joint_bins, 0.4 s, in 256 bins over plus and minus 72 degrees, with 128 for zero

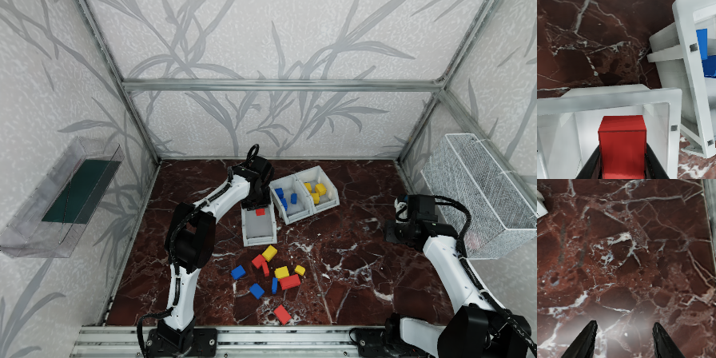R joints -10 70 50 -41 -1 0, 294 -355 136, 47 -8 -88, -17 -99 0, 51. L joints -27 122 102 -52 1 -33, 428 87 88, 24 -14 -96, 9 -98 16, 31. Camera -106 58 904, 63 0 -78, 0 -100 0

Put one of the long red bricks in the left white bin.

128 128 128 128 128 128 138 128 135 128 130 128 128 120
